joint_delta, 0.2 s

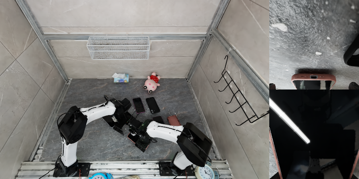R joints 53 88 46 -50 0 0, 141 -127 22, -2 -3 -100, 79 -62 0, 73. L joints -44 115 84 -56 23 -97, 232 -7 46, -25 -30 -92, 80 -61 -2, 90. Camera -117 -57 888, 64 -1 -77, -1 -100 0

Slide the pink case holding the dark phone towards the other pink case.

R499506498508499501488 L500500500500500500501
